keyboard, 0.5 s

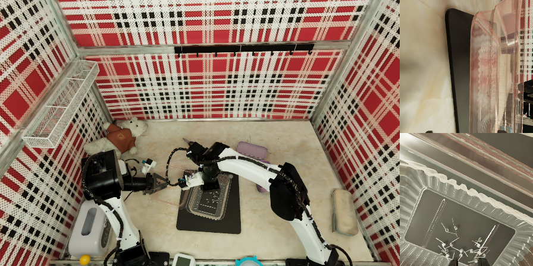R 2 813 411, -14 99 -2, -19 0 98, 17. L -176 850 452, 91 39 17, 41 -91 -11, 48. Camera 899, -2 75 66, 100 3 0

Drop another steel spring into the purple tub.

R> a1 f1 w1
